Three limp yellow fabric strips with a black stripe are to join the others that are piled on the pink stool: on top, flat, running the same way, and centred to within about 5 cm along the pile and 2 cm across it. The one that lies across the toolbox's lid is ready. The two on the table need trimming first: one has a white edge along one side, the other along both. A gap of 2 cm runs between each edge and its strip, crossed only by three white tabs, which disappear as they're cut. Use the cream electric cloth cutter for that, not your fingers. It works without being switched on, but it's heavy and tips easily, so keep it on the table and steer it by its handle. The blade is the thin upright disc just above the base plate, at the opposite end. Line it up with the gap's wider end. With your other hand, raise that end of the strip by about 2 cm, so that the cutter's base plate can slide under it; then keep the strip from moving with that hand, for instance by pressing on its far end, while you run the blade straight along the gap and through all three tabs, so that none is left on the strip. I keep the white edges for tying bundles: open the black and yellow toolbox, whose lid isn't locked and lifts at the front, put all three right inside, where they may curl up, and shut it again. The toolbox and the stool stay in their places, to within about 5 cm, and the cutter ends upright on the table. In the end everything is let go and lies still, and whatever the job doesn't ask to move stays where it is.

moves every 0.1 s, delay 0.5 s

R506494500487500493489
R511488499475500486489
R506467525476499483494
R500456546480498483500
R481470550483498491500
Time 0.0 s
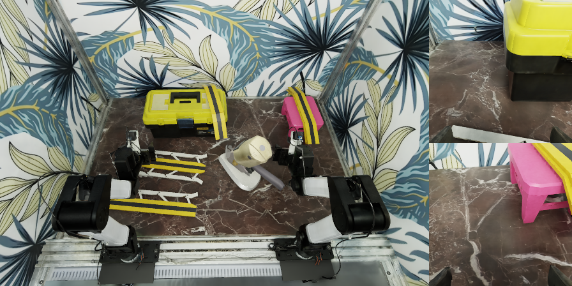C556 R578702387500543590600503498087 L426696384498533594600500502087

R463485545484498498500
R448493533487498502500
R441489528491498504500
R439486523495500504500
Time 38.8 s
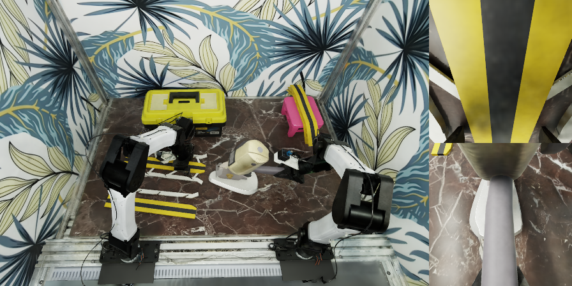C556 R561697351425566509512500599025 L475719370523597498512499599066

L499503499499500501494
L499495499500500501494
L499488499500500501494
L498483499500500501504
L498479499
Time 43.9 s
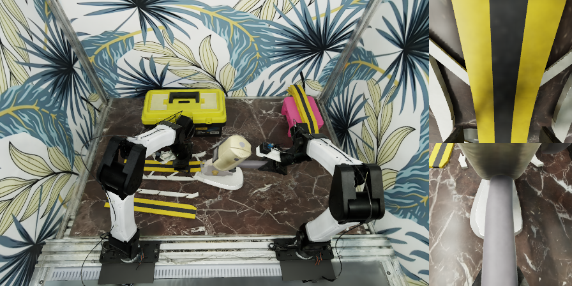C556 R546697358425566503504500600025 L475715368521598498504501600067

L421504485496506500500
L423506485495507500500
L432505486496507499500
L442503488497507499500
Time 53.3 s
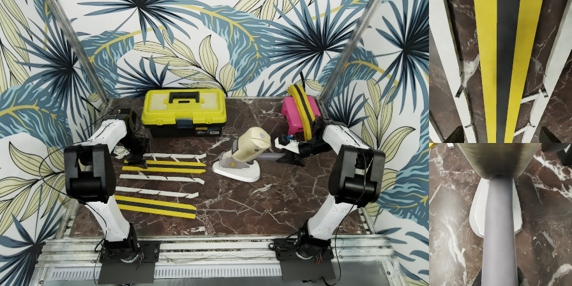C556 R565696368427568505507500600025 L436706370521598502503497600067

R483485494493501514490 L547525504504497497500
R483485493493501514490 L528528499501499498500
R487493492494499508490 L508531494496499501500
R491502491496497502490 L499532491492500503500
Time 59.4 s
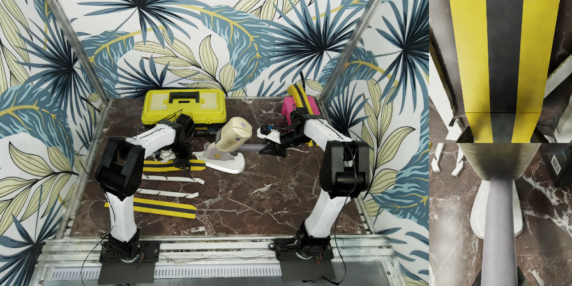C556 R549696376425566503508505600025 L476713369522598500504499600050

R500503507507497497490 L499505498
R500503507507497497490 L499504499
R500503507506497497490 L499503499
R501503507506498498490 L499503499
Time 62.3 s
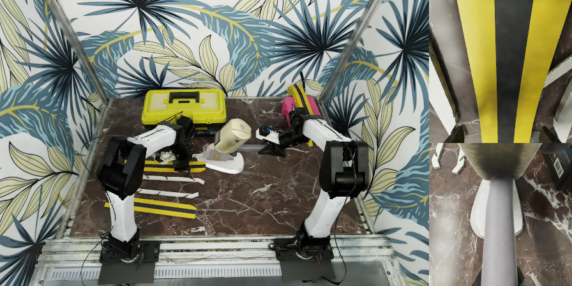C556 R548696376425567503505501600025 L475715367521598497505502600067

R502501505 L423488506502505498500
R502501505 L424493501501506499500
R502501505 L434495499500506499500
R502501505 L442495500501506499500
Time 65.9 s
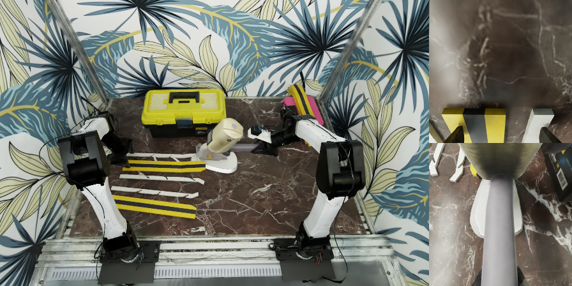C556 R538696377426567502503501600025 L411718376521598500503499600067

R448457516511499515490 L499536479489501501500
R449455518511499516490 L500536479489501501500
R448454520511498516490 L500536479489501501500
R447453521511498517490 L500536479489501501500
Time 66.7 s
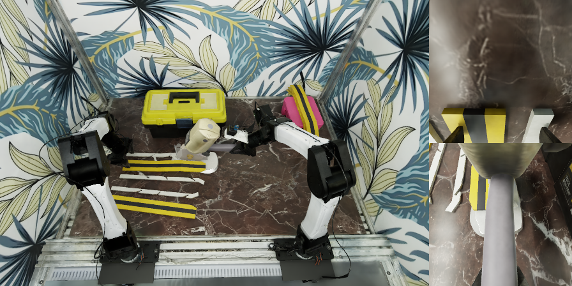C556 R517696376427569502504501600025 L410718376521598500503499600067

R443447520512498518490 L500536479489501501500
R444446520512498518490 L499536479489501501500
R444445520512498518490 L499536479489501501500
R443445519511498518490 L499536479489501501500
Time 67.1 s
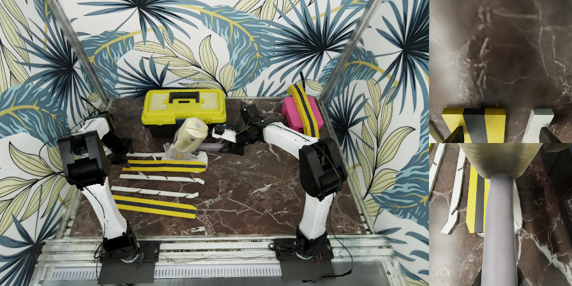C556 R505696377427569502504501600025 L410718376521598500503499600067

R446445517511498518490 L500536479489501501500
R449445516511497518490 L500536479489501501500
R455443513512495519490 L500536479489501501500
R460442511512493520490 L500536479489501501500
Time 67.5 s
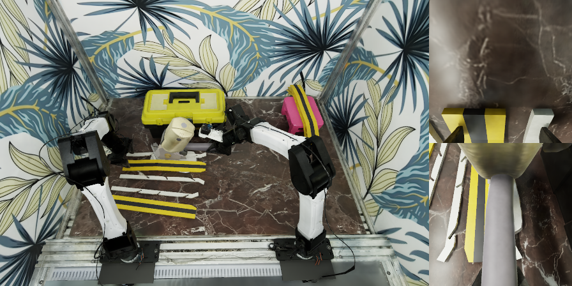C556 R493696377427569502504501600025 L410718376521598500504499600067

R468442510512493520490 L500536479489501501500
R471442510512493520490 L499536479489501501500
R481471506506496511490 L499536479489500501500
R491500503500499503490 L499536479489501501500
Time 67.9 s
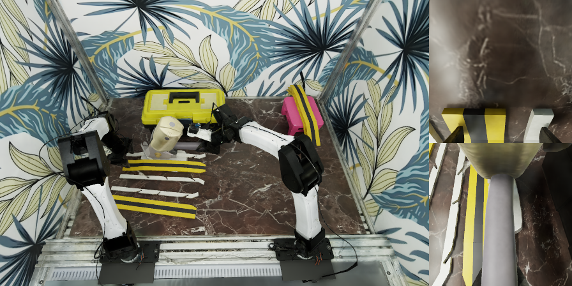C556 R483696378428569502504501600025 L410718376521598500504499600067

R491499503500499503490 L500536479489501501500
R491497503500499504490 L500536479489501501500
R491497503500499504490 L500536479489501501500
R491497503500499504490 L499536479489501501500
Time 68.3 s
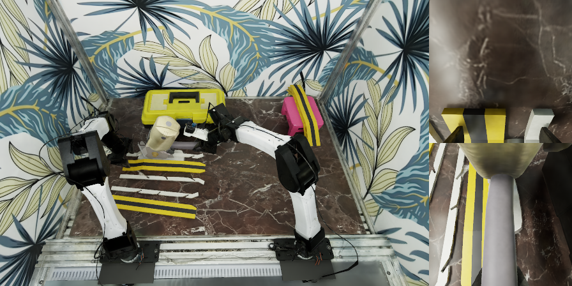C556 R482696378428569502504501600025 L410718376521598500504499600067

R491497503500499504490 L499536479489501501500
R491497503500499504490 L500536479489501501500
R491497503500499504490 L500536479489501501500
R491497503500499504490 L500536479489501501500
R496479510505499506490 L499536479489501501500
R502461517510498509490 L499536479489501501500
R520464513509498508490 L500536479489501501500
R537468509508497507490 L500536479489501501500
R551470504507497507490 L500536479489501501500
R562471502506498507490 L499536479489500501500
R563472502506498507490 L499536479489501501500
R561472502506498507490 L500536479489501501500
R559473502506498507490 L500536479489501501500
R558474500506498507490 L500536479489501501500
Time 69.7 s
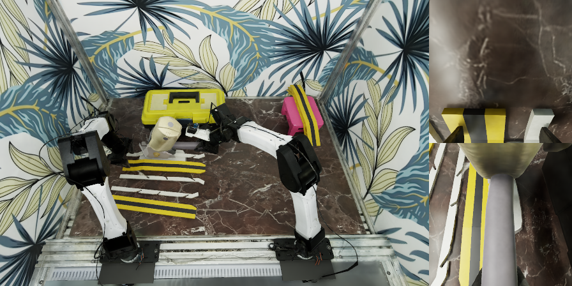C556 R486696378427569502503500600025 L410718376521598500504499600067

R558474499506498507490 L499536479489500501500
R558475498506498507490 L500536479489501501500
R558476497505499507490 L500536479489501501500
R558476496505499507490 L500536479489501501500
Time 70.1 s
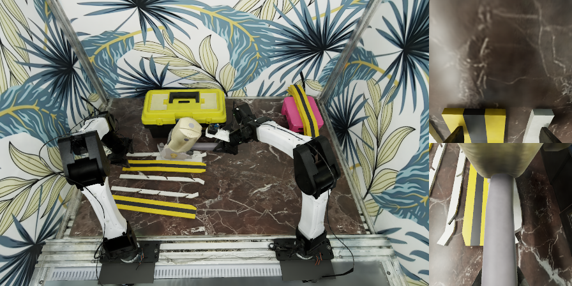C556 R505696378428569502502500600025 L410718376521598500504499600067

R557477495505499507490 L502535475488501500500
R557477494505499507490 L506534472486501498500
R557478494506499506490 L501510483491498499500
R557479493506499505490 L496485494496495501500
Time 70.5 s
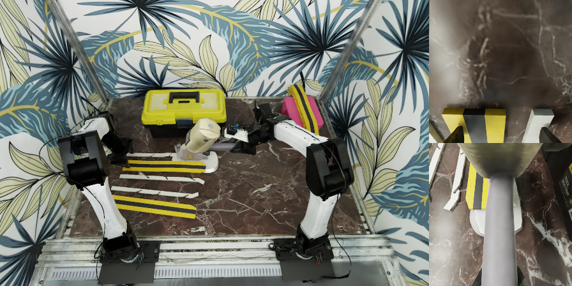C556 R524696378428569501502500600025 L410718376521598500504499600067

R557480495505500504490 L504473510506491512500
R557481497505501504490 L513462526516488524500
R542481497504506505490 L536468544529485529500
R528482495504512506490 L556476556539485530500
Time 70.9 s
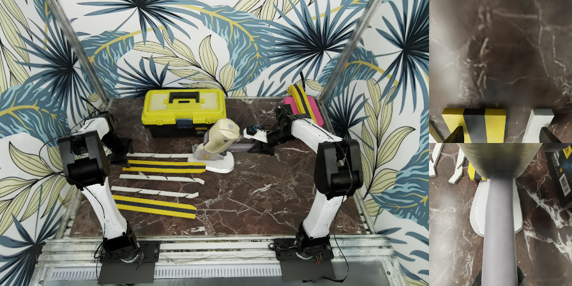C556 R540696377427569501502500600025 L410718376521598500504499600067

R510482487503515507490 L567485550545484523500
R500482479502517507490 L569486543548484517500
R499483477502517506490 L563473533553488511500
R499483477503518505490 L558455531559492506500
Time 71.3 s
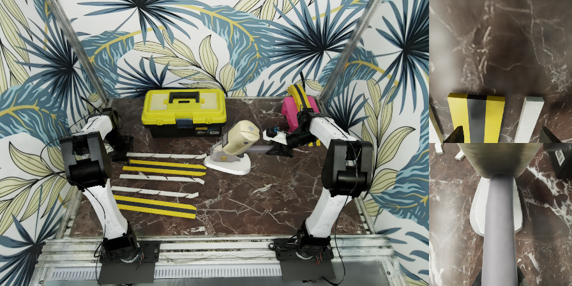C556 R559696375428569502503500600025 L416711380505600507499493600067

R500484479503518505490 L548444525561496502500
R501483479504518505490 L541440520559499499500
R501483482504516505490 L531442517553500496500
R500483485504515505490 L526443515547500493500
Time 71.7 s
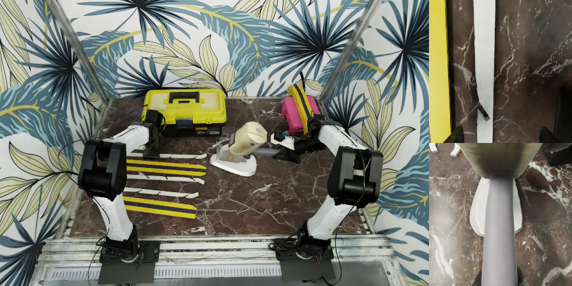C556 R562696369428569513517500599025 L442715387483591538503462592067

R498482488505510505490 L523439514545501491500
R497481491505506506490 L523436511544502490500
R498481497506503506490 L525438508541505489500
R498482501506501506490 L526443505539507488500
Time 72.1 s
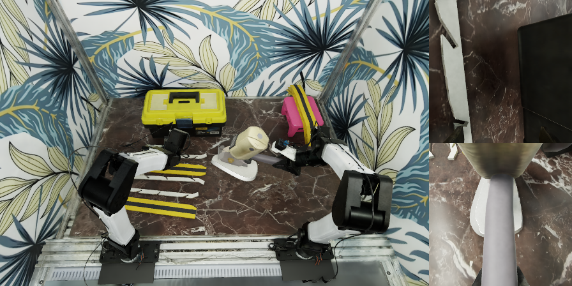C556 R561696360431569524533500595025 L458709388482564575510425566067

R499490501504501504490 L522452509534507490500
R500498499501502502490 L517458512530507492500
R500498500501502502490 L512463514525506493500
R501497500501502502490 L510466513522505494500
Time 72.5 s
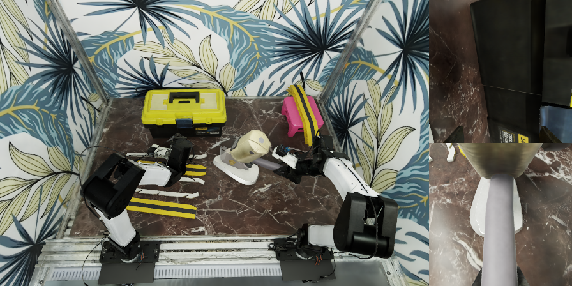C556 R561696355434569528540501592025 L465699390488535593508407536067

R501497500501502502490 L508472513516503494500
R501497500501502502490 L504478513512502495500
R501497500501502502490 L500482511509500496500
R500497499501502502490 L498485509507499497500
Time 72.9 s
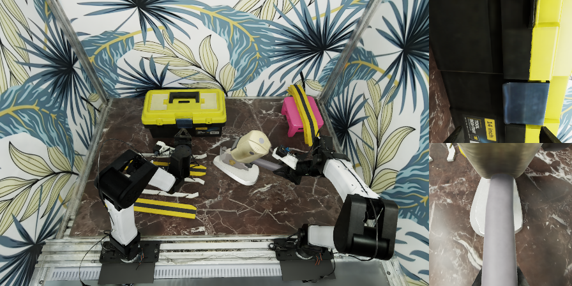C556 R561696355434569529540500592025 L471695393495515599506401516067

R500497499501502502490 L498486505506500497500
R501497499501502502490 L499486503506500497500
R501497500 L499487501505500497500
R501497500 L500487501505501497500
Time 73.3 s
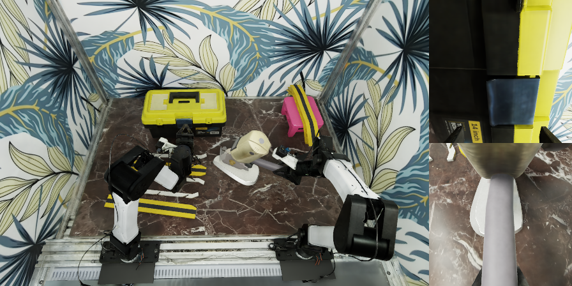C556 R561696355434569529540500592025 L473692397497506600504400506067

R500497500 L500487501505501497500
R499498500 L500487501505501498500
R499497500 L500487501505500498500
R499497501 L500489500505500498500
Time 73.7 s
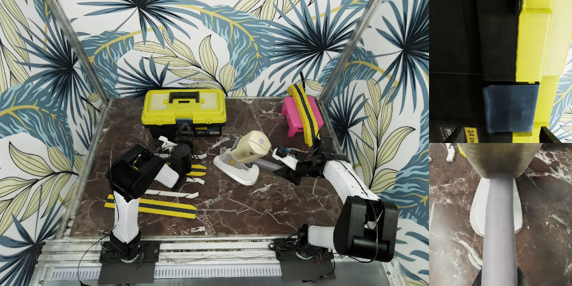C556 R561696354434569530541500591025 L472692399496505600504400505067

R499498501 L500492500503500499500
R499498501 L500495500
R499498501
R499498500
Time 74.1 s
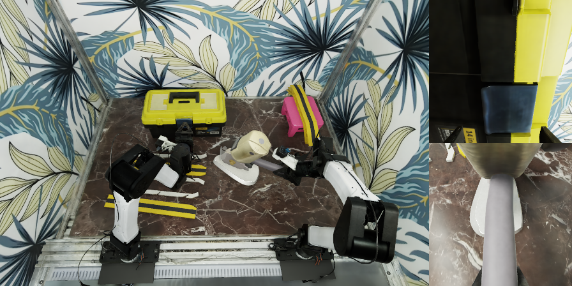C556 R561696354434569530541500591025 L472691399497503600503400503067

R499498500
R499498500
R499498500
R499498500
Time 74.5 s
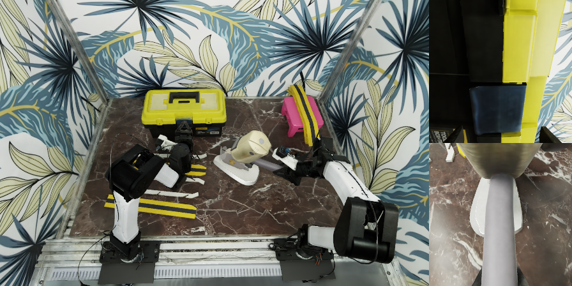C556 R561696354434569530541500591025 L472689399497501600502400501067

R499498501
R499498501
R499498501
R499498501
R499498501
R499498500
R499498500
R499498500
R499498501
R499498501
R499498501
R500499501500500500540 L501500500500501500520
R501501501500501499540 L502501500500502500520
R500502497499500499540 L502501503499502500511
R503506494497499496514 L502501507
R507500489496499495509 L500501510
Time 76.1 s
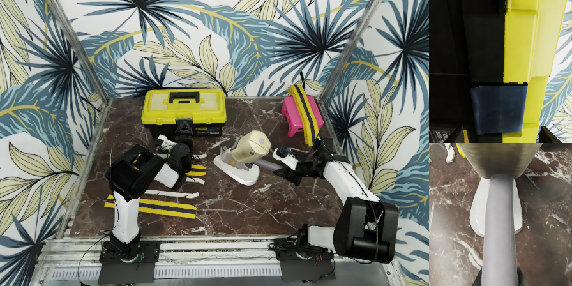C556 R561696354434568530541500591025 L472689399497501600502400501067

R511493485495498495500 L500500511
R517480486497499494500 L499503511
R520470487499498493500 L499505511
R525462504501499494500 L499506511
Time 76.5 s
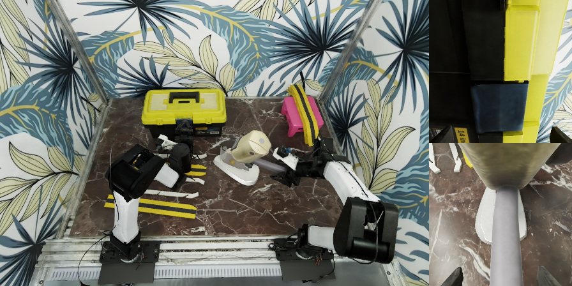C556 R559694353428564529540503592073 L473689400498501600503400502086

R529459519502500495500 L499507511
R528471546503501496500 L498510507498499501500
R524487563503503497500 L498511505498499501500
R513501569502502499500 L498506502498499501500
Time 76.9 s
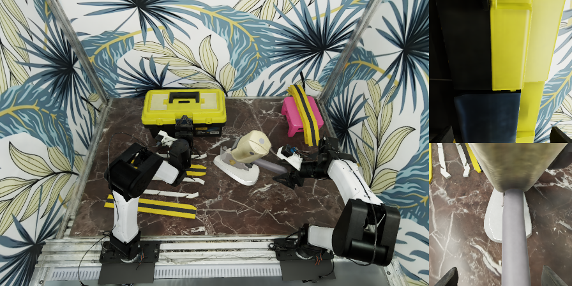C556 R562687351427562528540505592076 L472686404498500600502400500086

R506505572501501500500 L498501502497498502500
R490500569502498501500 L498492500498499502500
R479496567502497502500 L498481498
R465499558502494503500 L499470499501500502500
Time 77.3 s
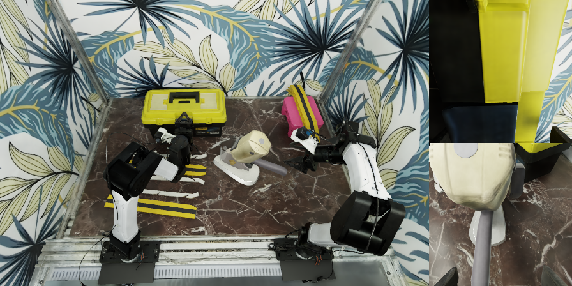C556 R569672364426557534542500591076 L472686406498501600502400501086

R456503553501492504500 L500464501503500501500
R452511552500492504500 L501460506505500500500
R451516554500492504500 L501457510506500499500
R453519561502495504500 L500456512507500497500
